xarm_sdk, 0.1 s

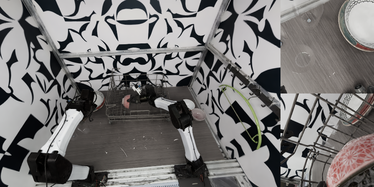R 459 60 167, 1 99 -16, 48 -15 -86, 4. L 330 340 224, 43 41 -81, 83 -53 17, 87. Camera -125 10 862, 68 -5 -73, -8 -100 -1
right.set_servo_cartesian([458.9, 59.7, 167.1, -100.6, -28.7, 4.6])
right.set_gripper_position(44)
left.set_servo_cartesian([329.7, 340.4, 224.3, 168.0, -34.6, 64.3])
left.set_gripper_position(850)

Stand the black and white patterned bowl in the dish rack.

right.set_servo_cartesian([457.1, 58.7, 139.4, -100.3, -28.2, 5.1])
right.set_gripper_position(0)
left.set_servo_cartesian([315.2, 352.0, 192.5, 180.3, -25.1, 76.5])
